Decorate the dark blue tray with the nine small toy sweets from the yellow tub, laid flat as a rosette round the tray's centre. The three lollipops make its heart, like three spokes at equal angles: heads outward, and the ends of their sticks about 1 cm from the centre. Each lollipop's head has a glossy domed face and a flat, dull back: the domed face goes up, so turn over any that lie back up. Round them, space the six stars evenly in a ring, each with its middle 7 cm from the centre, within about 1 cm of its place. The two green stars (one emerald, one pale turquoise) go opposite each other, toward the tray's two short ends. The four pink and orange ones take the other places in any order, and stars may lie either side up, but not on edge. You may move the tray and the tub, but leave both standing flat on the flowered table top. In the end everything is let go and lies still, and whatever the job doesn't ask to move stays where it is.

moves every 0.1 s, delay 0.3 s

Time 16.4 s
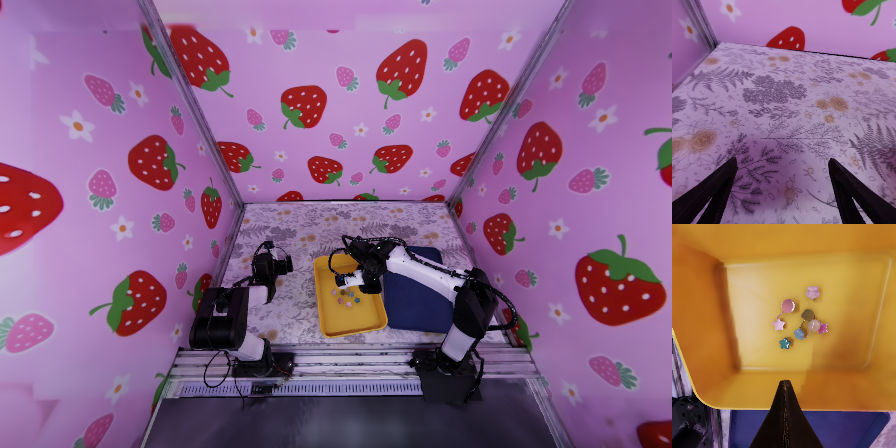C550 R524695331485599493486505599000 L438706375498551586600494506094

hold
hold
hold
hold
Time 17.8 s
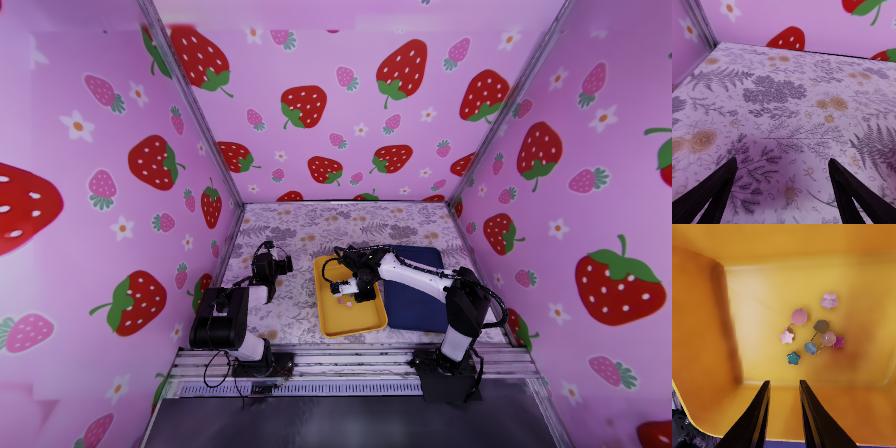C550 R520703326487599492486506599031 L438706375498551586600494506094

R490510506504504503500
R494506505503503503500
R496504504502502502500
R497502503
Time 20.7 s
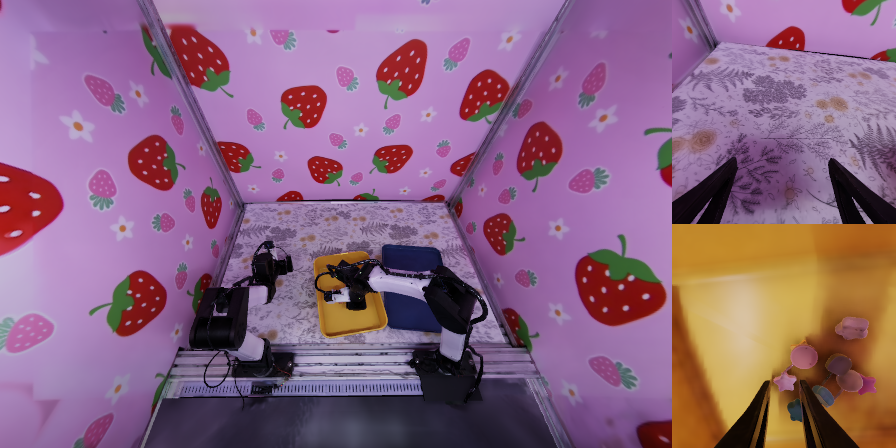C550 R514718326484599497491501600031 L438706375498551586600494506094

R499503499500500499495
R500503498500500499495
R500503498500500499492
R499502497499500500492
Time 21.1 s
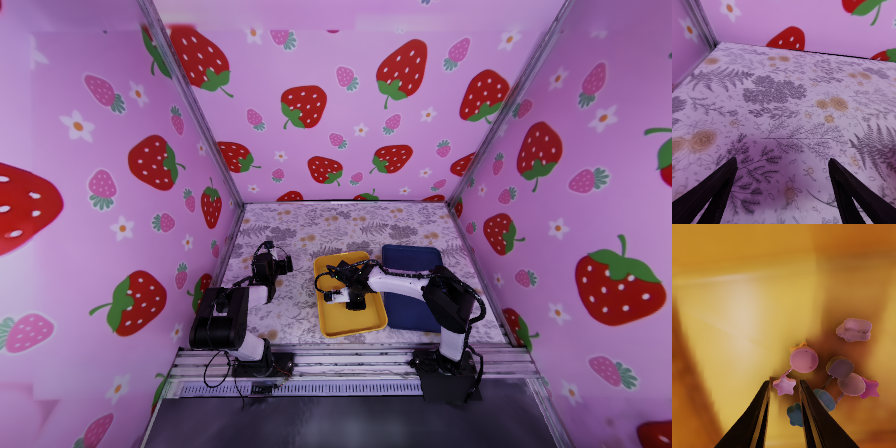C550 R514718326484599498492501600030 L438706375498551586600494506094

R500502498499500500492
R500502499499500500492
R501502499499500499495
R501502499499500499495
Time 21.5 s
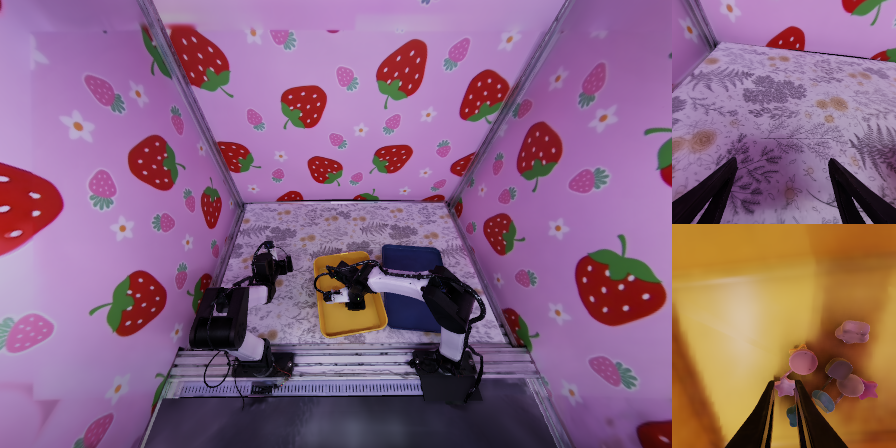C550 R513718326484599498492500600021 L438706375498551586600494506094

R500502499499500500506
R500502499
R500502499
R500502499
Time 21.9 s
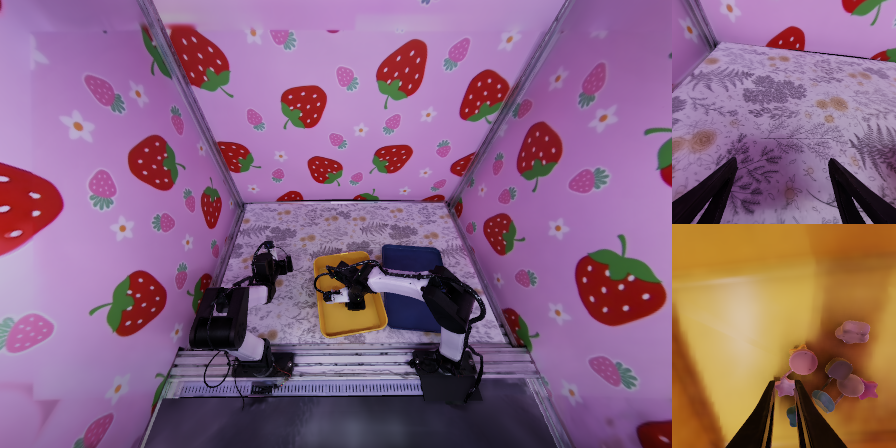C550 R513718326484599498492500600021 L438706375498551586600494506094

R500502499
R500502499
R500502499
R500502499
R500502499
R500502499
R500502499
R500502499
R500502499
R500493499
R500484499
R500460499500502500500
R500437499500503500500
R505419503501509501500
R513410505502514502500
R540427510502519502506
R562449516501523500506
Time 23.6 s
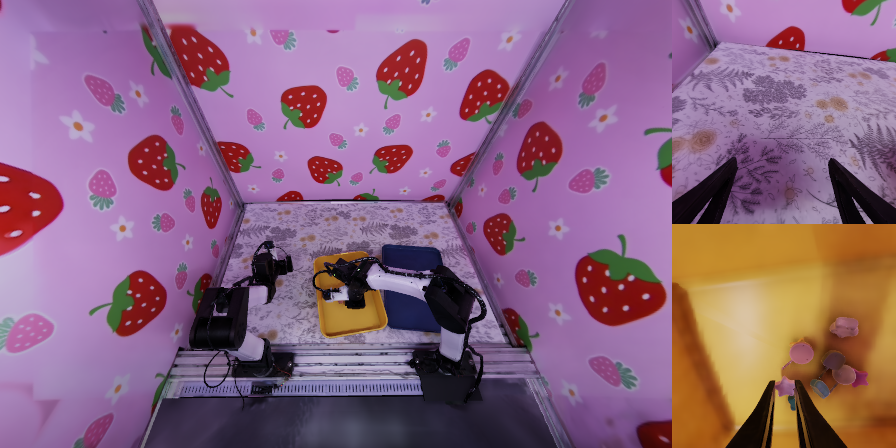C550 R513712326486599497494503600020 L438706375498551586600494506094

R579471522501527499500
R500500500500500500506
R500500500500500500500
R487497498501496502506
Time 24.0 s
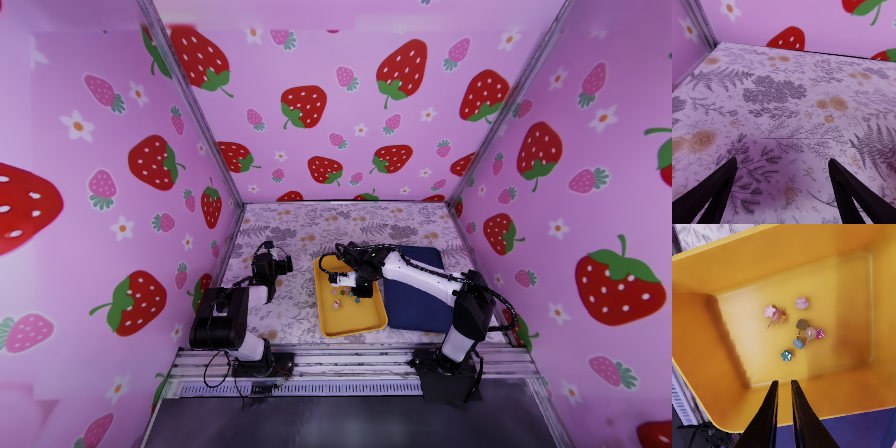C550 R522695331483599500512502599014 L438706375498551586600494506094

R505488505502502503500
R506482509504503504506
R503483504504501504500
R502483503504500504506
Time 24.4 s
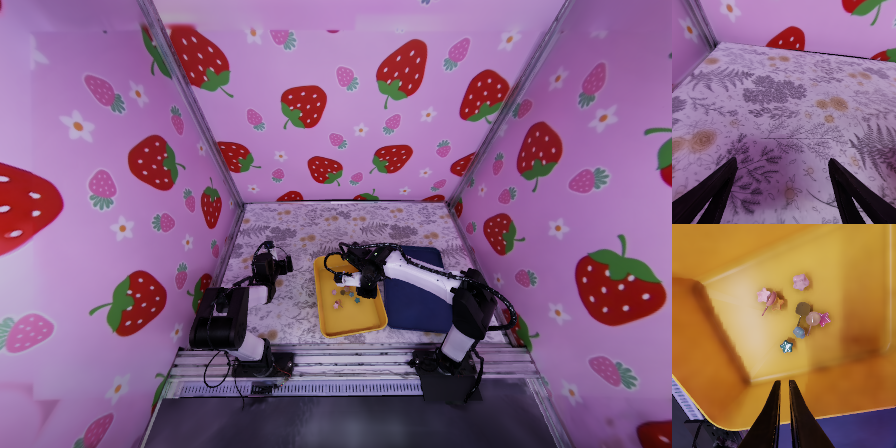C550 R524699330487599496515506599009 L438706375498551586600494506094

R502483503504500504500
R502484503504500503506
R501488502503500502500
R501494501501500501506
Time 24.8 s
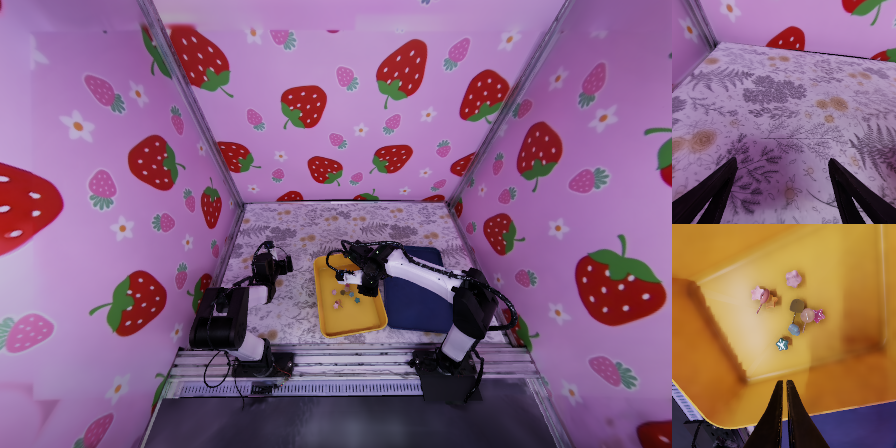C550 R525698331486599497516505599005 L438706375498551586600494506094

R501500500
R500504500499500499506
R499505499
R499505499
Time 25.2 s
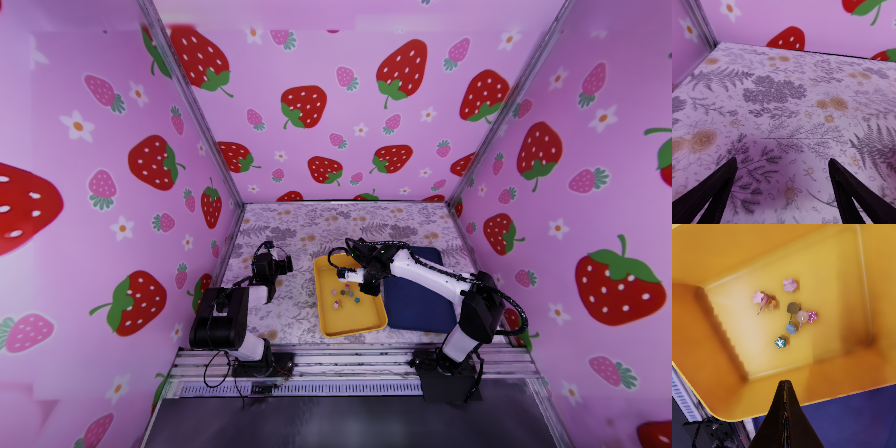C550 R525694332483599500517503599000 L438706375498551586600494506094

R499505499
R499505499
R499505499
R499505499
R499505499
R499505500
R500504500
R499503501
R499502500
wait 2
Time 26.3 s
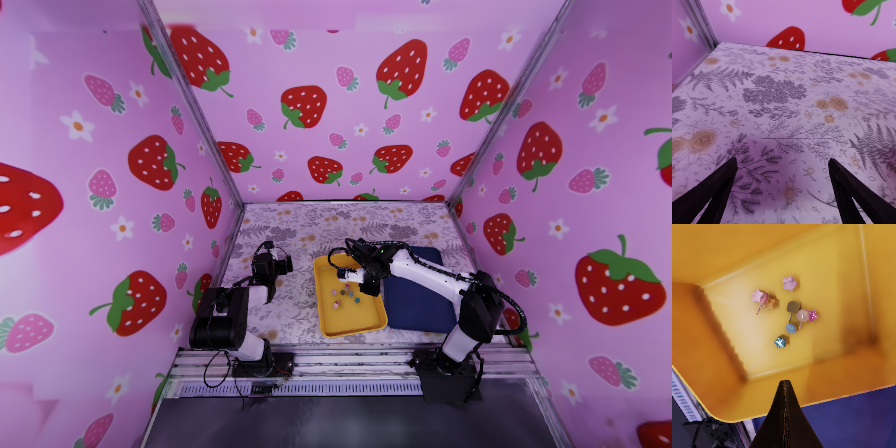C550 R525695332484599500517503598000 L438706375498551586600494506094

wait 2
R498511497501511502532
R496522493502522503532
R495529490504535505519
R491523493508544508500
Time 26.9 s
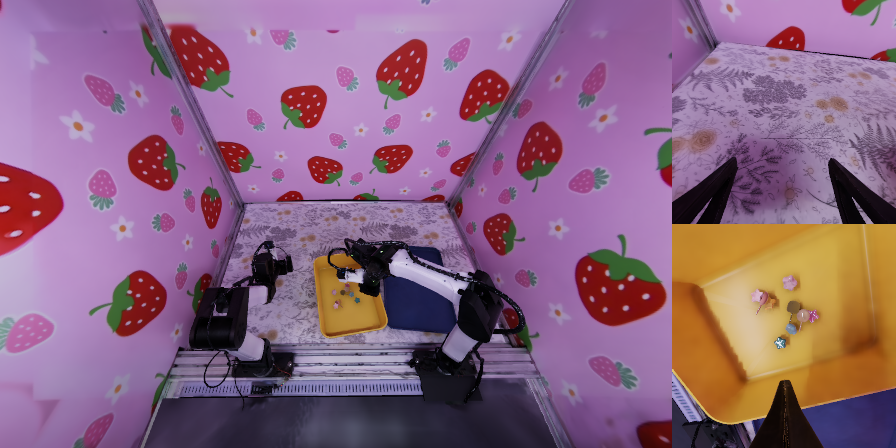C550 R525696332484599500518503598006 L438706375498551586600494506094

R487510503513548511500
R486502510515550512500
R486497515513541511500
R489495515511532510500
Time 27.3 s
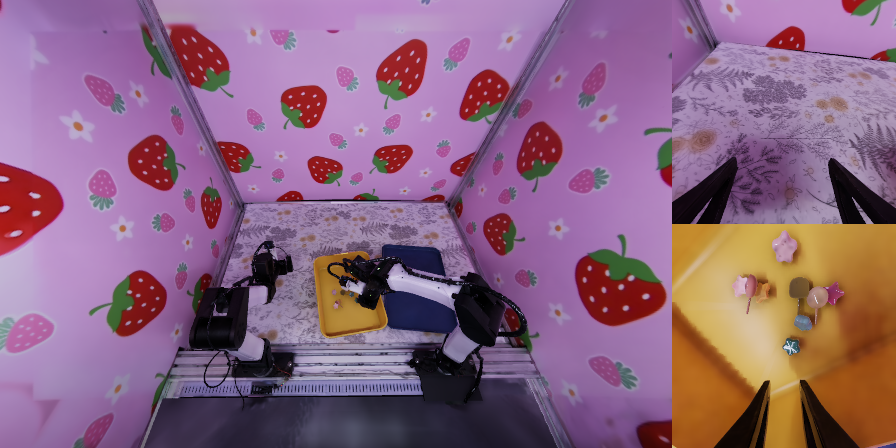C550 R526709325487599502545504589031 L438706375498551586600494506094

R492492514509521507500
R495491511507513505500
R496489509506507504500
R497490507505504503500
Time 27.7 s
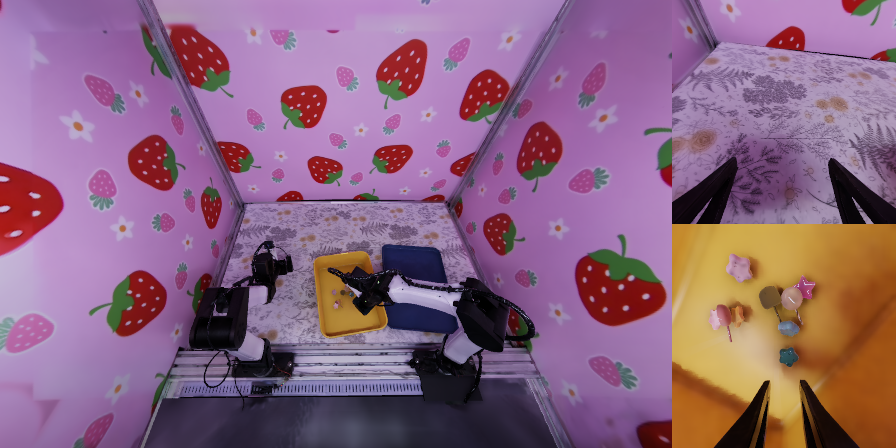C550 R524712325484598515574501568031 L438706375498551586600494506094

R498490506505503502500
R498490506505502502500
R498491505505501502500
R498493503503500502500
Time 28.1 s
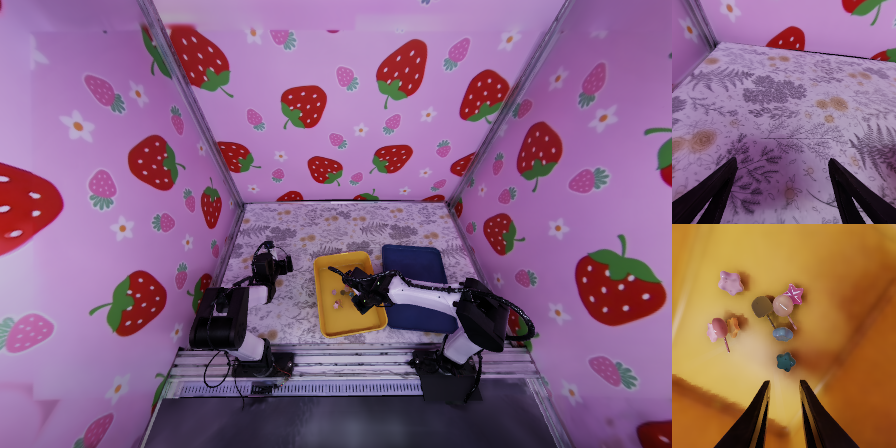C550 R523712327484597518578501562031 L438706375498551586600494506094

R499496502
hold
hold
hold
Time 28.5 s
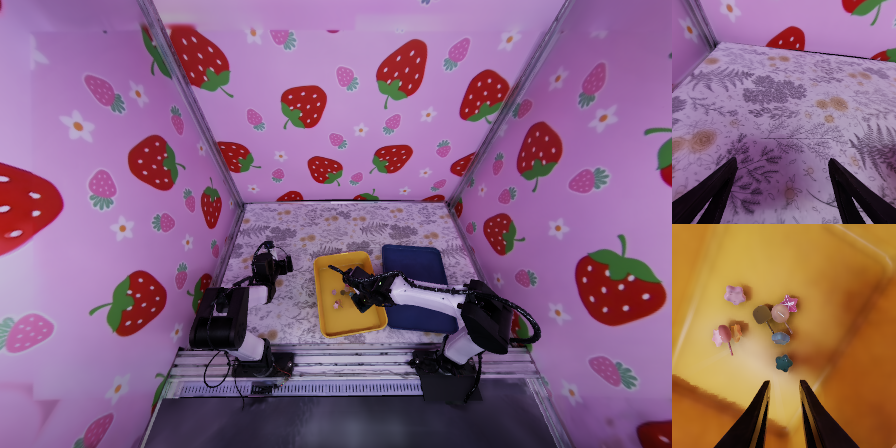C550 R522710328482596523579500561031 L438706375498551586600494506094

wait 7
R499504501494501495500
R497507504488502491500
R494510505482503487500
R496512505479503485500
R502510498483502488500
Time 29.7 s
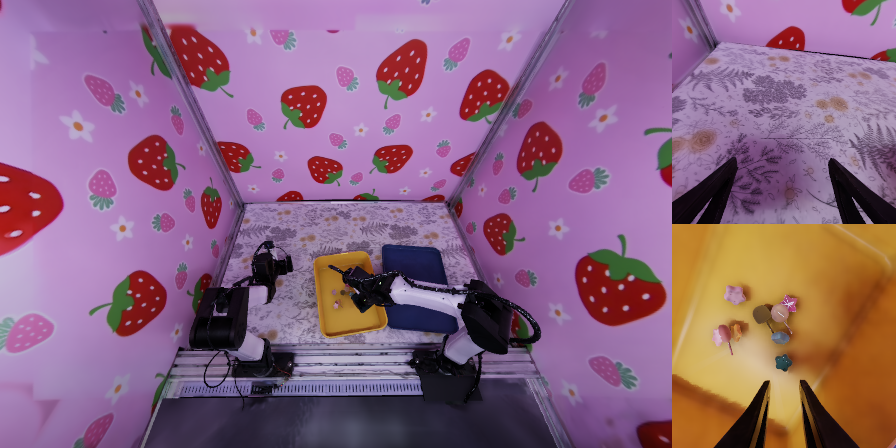C550 R522710328484596521579500561031 L438706375498551586600494506094

R508508492488501492500
R510506489492500495500
R507505492494500497500
R504508494496500498500
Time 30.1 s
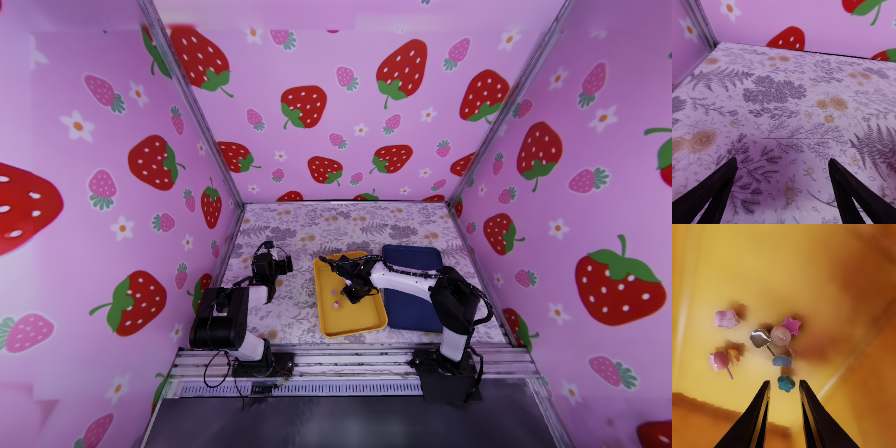C550 R518712333494599509581499559031 L438706375498551586600494506094

R504511496496500498500
R504514496496500498500
R503517497496500498500
R503519497497500498500
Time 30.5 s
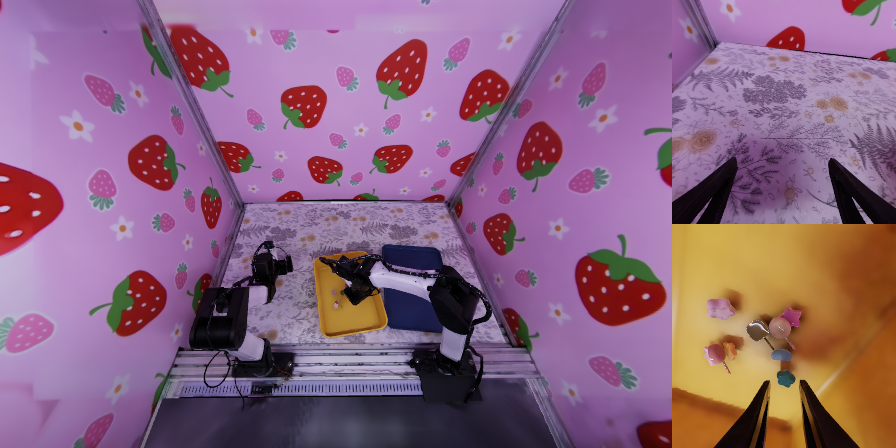C550 R519713331496600506581500559031 L438706375498551586600494506094

R503519497497500498500
R503517498497500498500
R501514498497500499500
R501512498
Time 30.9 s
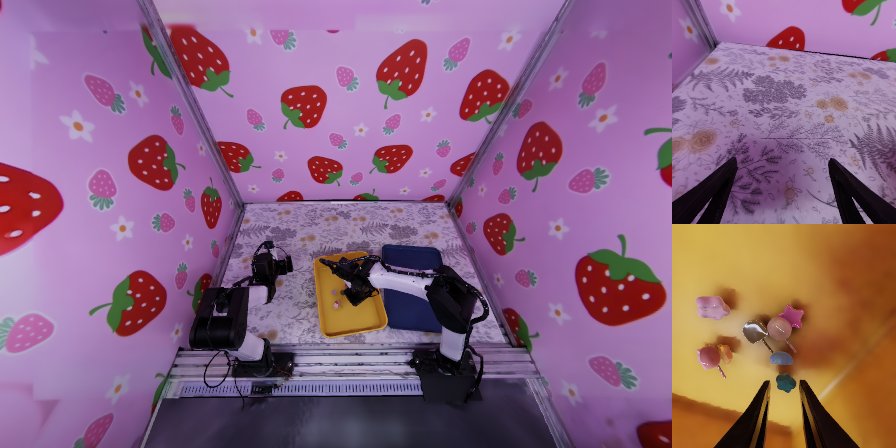C550 R519715331496600506581500559031 L438706375498551586600494506094

R502510498497500499500
R503509497497500498495
R503509497497500498495
R504509497497500498492
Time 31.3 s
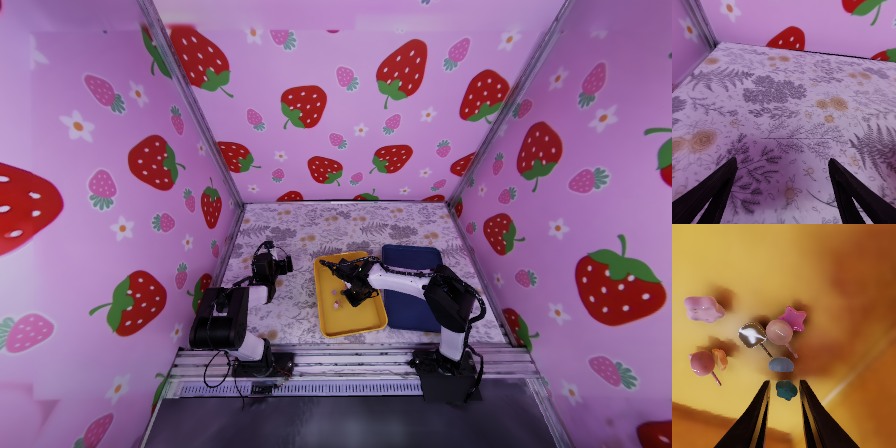C550 R519717331496600506581500559031 L438706375498551586600494506094

R503508497497500498492
R503505498498500499492
R502503499499500499492
R501503499499500499492
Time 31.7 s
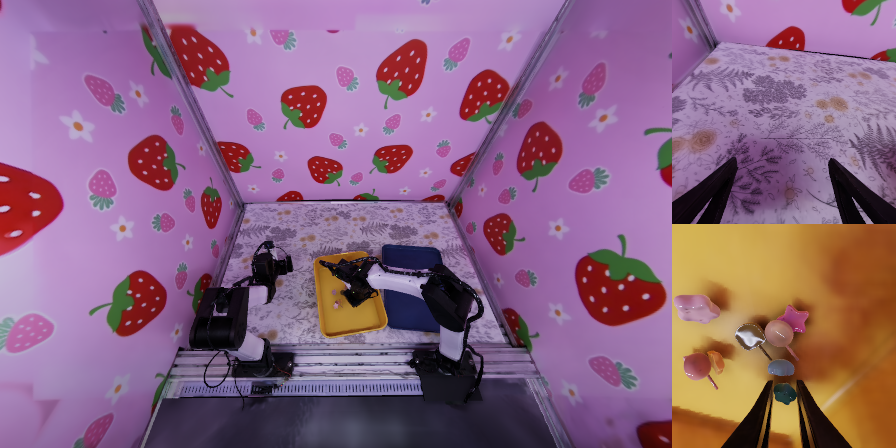C550 R519718331497600504581500559023 L438706375498551586600494506094

R501503499499500499495
R501503499499500499506
R501502499
R501502499
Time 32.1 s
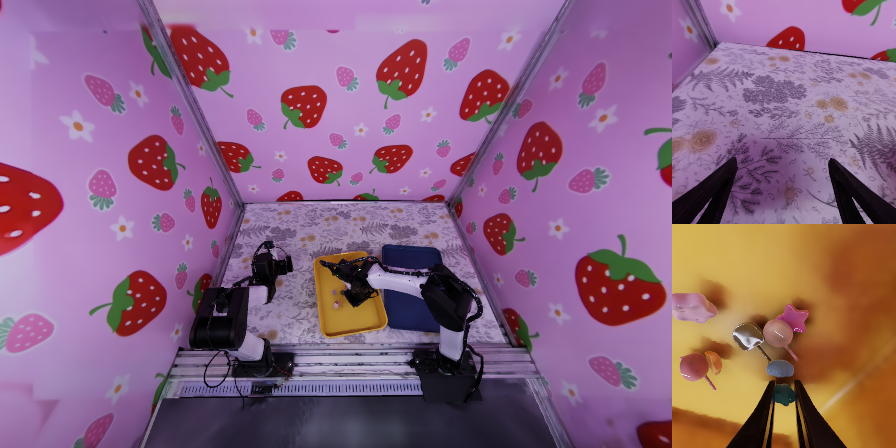C550 R520718331497600504581500559020 L438706375498551586600494506094

R501502499
R501502499
R501502499
R501502499
R501502499
R501502499
R501502499
R501502499
R501502499
R501502499
R501502499
R501493499499500499507
R501484499
R501459499
R501435499
R501415503
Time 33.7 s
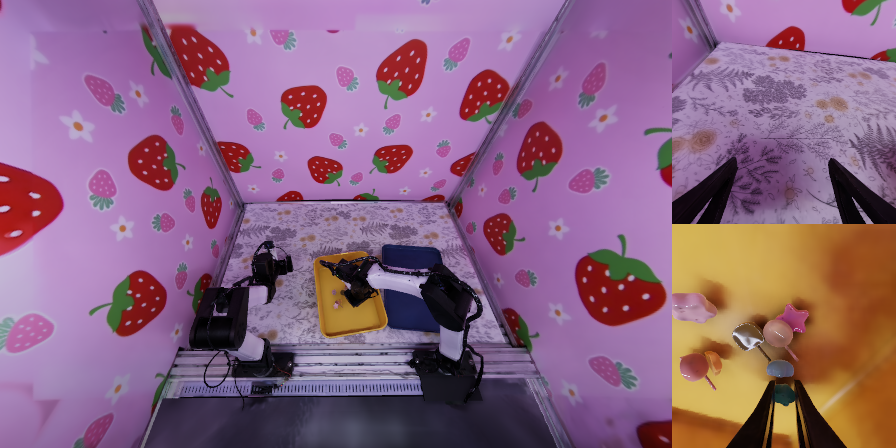C550 R520718331497600503581500559020 L438706375498551586600494506094

R505406502502501502500
R532424508
R557447514
R576470520
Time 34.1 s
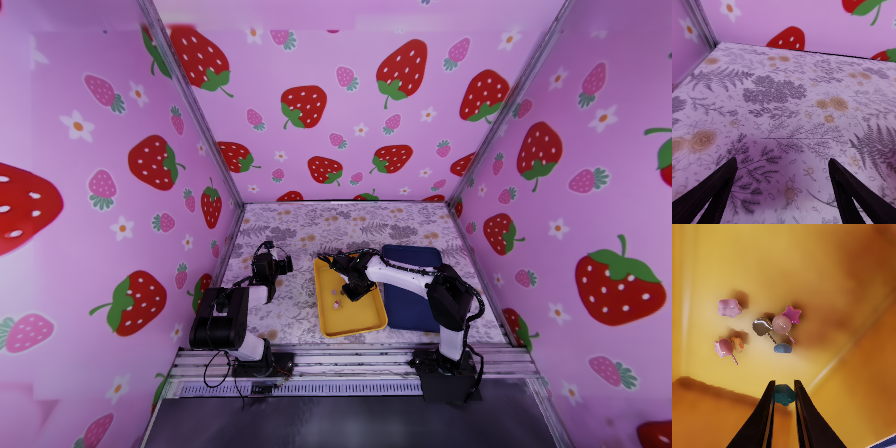C550 R518705332499600502581500559020 L438706375498551586600494506094

R578481523501499499500
R572485524502497501500
R567484525503495502500
R565483527504494503500
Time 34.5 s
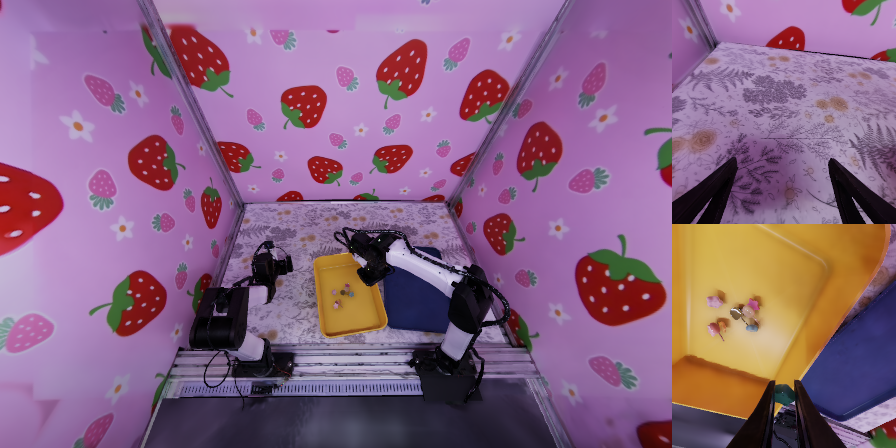C550 R534693340499600501584500554020 L438706375498551586600494506094

R564483527505493503500
R564485526504493502500
R563486526505493502500
R548487521505492502500
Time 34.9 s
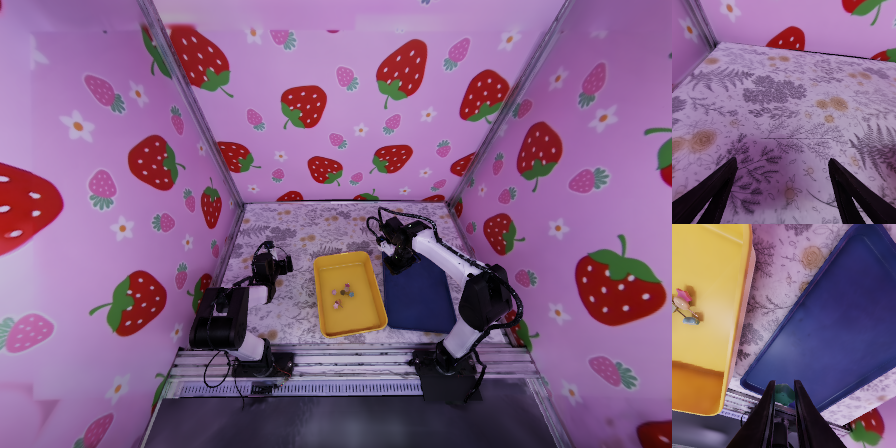C550 R558693350499600499586501551020 L438706375498551586600494506094

R534489518504492502500
R516492513504493502500
R505494509504494502500
R499491506504495501500
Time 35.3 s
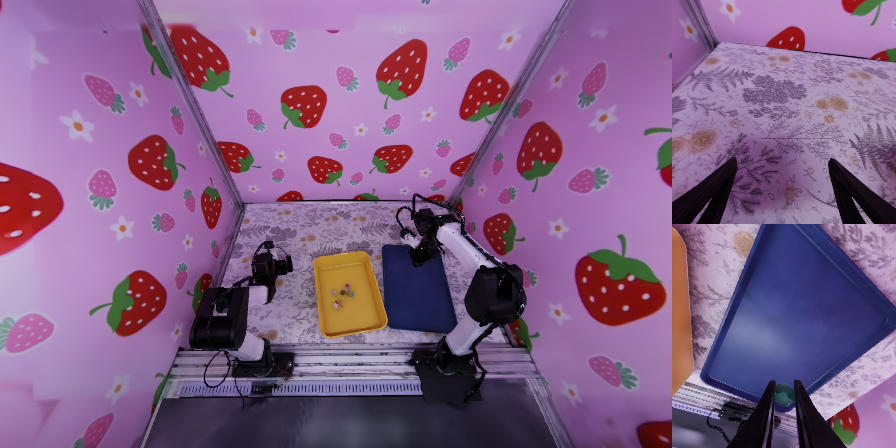C550 R580692358499600500586501551020 L438706375498551586600494506094

R498490506505497501500
R498490505505499501500
R498489505505499501500
R498489505505500501500
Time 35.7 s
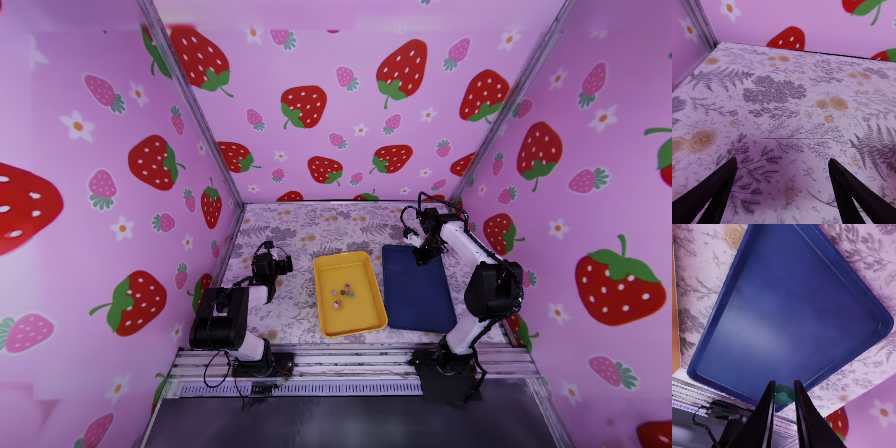C550 R583694359498600499583502556020 L438706375498551586600494506094

R498489504504500501500
R498489504504500501500
R498490504504500501500
R498491503504500501500
R499492501503500501500
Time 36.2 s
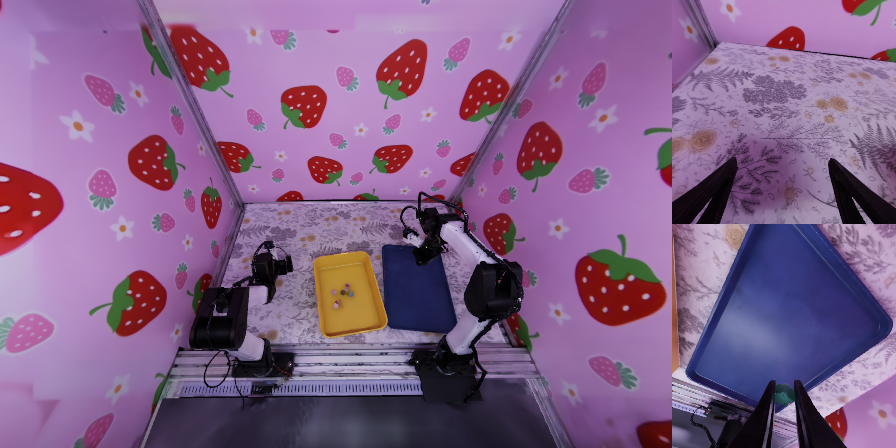C550 R582693359498600499583502556020 L438706375498551586600494506094

R499493501
R499496501
hold
hold
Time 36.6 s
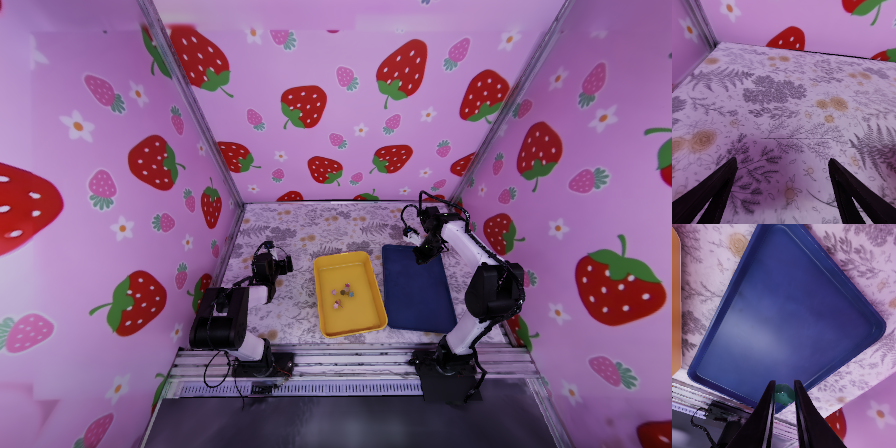C550 R582692360497600502583501556020 L438706375498551586600494506094

hold
R501507502
R502514505
R503527511
R505541514
R506555513497499499500
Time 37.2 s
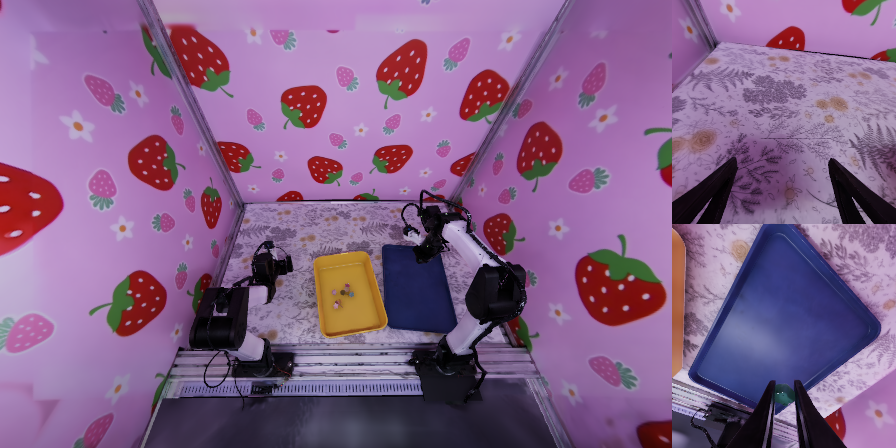C550 R582691361497600504583501556020 L438706375498551586600494506094

R506562512496499499500
R504556508497499499500
R503548507
R502539504
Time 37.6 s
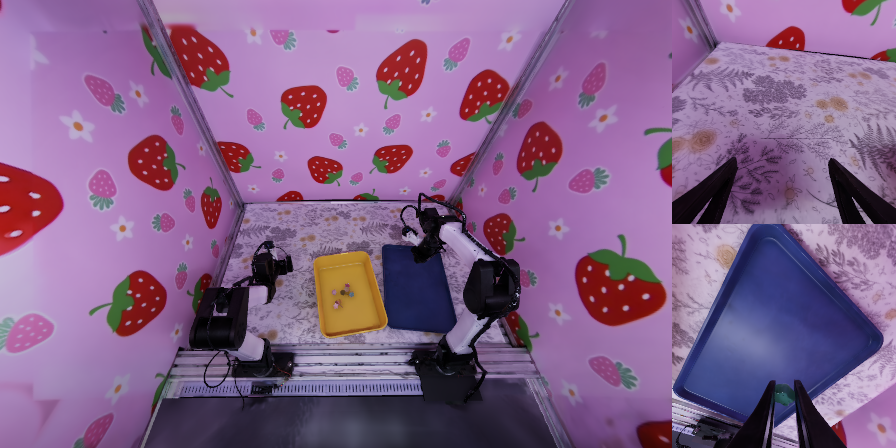C550 R583699365497600505583500556020 L438706375498551586600494506094

R503534501
R503529499
R503526497
R503521495496500499500
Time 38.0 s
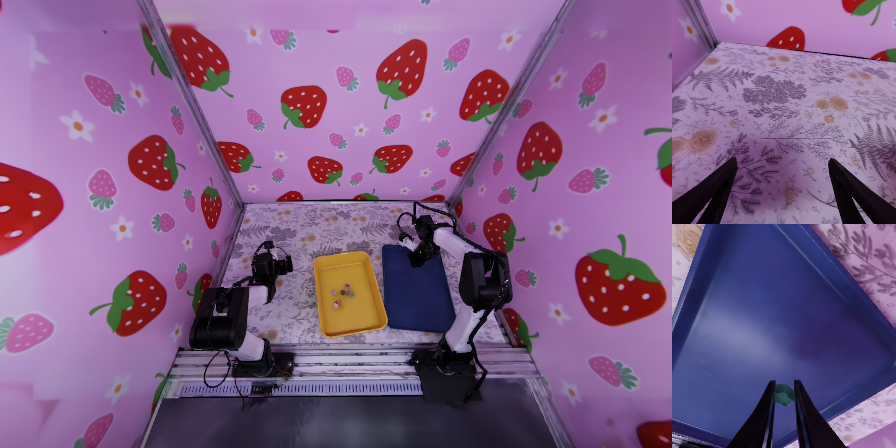C550 R583710367497600505582500557020 L438706375498551586600494506094

R503519494496500499500
R503518492495500499500
R503517491495500499500
R503517491495500499500
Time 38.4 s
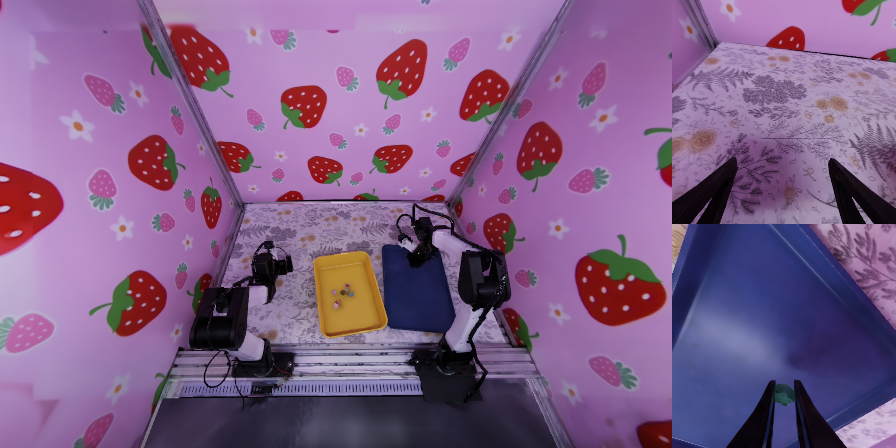C550 R583713368497600507582499557020 L438706375498551586600494506094

R503517491494500499500
R503515492495500499500
R503509495497500500500
R502503497
